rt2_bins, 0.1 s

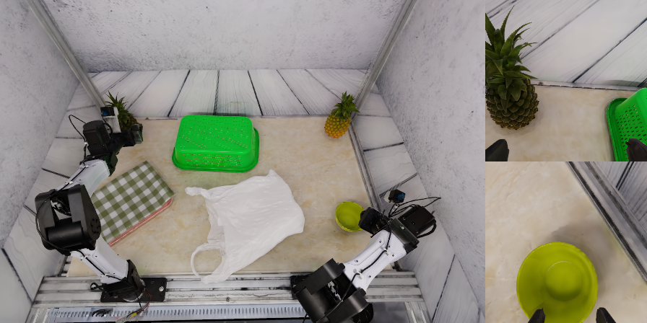R 188 -463 131, 61 -13 -78, -44 -87 -20, 41. L 529 376 196, 93 -8 -37, -2 -99 15, 88. Camera -109 -49 923, 55 0 -83, -1 -100 0

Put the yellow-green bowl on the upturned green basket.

0 130 127 121 128 128 128 142 127 131 123 132 122 134 17
